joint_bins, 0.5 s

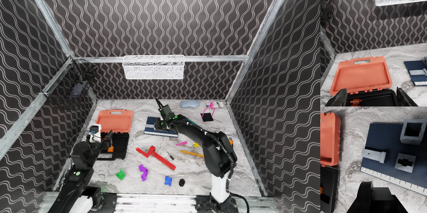R joints 35 111 85 -28 -7 35, 400 -2 126, 40 44 -80, 13 -90 -42, 39. L joints -5 35 21 4 -1 4, 294 283 232, 98 -6 -19, -8 -99 -8, 69. Camera -82 -44 870, 66 4 -75, 3 -100 -3

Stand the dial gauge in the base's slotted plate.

140 172 181 97 189 142 0 127 129 128 129 127 128 188
